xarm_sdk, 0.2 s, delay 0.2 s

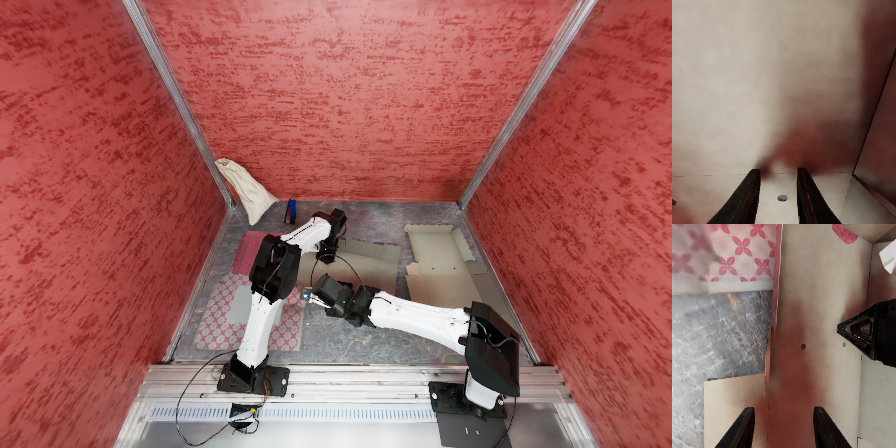R 242 93 89, 51 27 -82, 86 -10 50, 40. L 414 129 16, 4 2 -100, 99 -16 4, 25. Camera -43 67 800, 63 4 -77, 8 -100 1
right.set_servo_cartesian([242.2, 92.7, 88.7, 148.7, -16.7, 93.1])
right.set_gripper_position(385)
left.set_servo_cartesian([413.6, 129.2, 15.7, 177.6, -1.3, 81.1])
left.set_gripper_position(243)

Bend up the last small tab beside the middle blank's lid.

right.set_servo_cartesian([196.6, 38.0, 92.6, 149.6, -12.1, 88.8])
right.set_gripper_position(384)
left.set_servo_cartesian([405.7, 111.5, 27.9, 180.6, -0.3, 79.2])
left.set_gripper_position(237)
